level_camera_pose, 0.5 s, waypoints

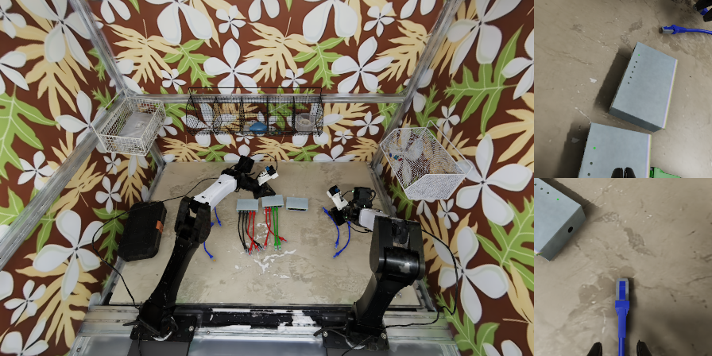R 267 836 523, -32 76 56, 87 0 50, 24. L 11 814 609, 81 59 2, 21 -26 -94, 0. Camera 886, -1 76 65, 100 2 0
R567709381468576556587500550024 L503703402581559502521474406000

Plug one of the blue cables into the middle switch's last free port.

R566718384468577556587500550025 L503704402581559502521474406000
